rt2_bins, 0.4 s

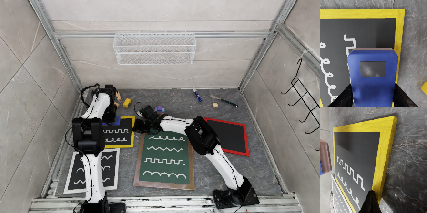R 418 164 20, 20 72 -67, 8 -69 -72, 0. L 466 292 75, 8 15 -99, 99 -8 7, 54. Camera -111 69 898, 62 -7 -78, -11 -99 1

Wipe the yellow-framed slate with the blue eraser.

0 128 128 128 128 129 128 255 103 105 121 127 132 128 149
